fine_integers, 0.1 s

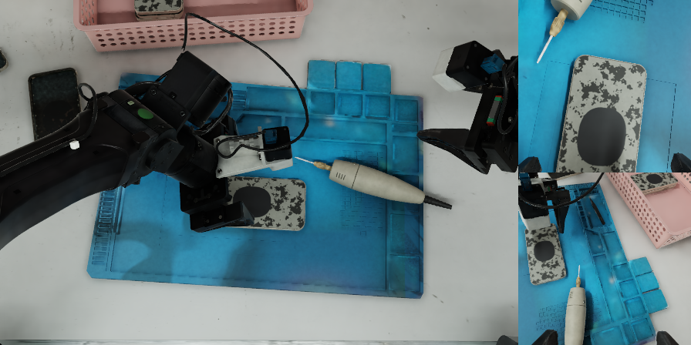R 286 -205 219, 36 71 -61, 92 -38 11, 59. L 244 15 64, -6 -52 -85, -99 -9 12, 82. Camera -5 -6 859, 32 0 -95, 0 -100 0
28606,-20467,21891,-20396,-14491,-10937,5918,24426,1454,6352,19961,-17595,4316,8218

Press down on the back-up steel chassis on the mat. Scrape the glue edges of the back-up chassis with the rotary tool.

28289,-20005,18059,-20788,-15328,-11039,5966,24343,2192,9280,20846,-14135,3721,8282
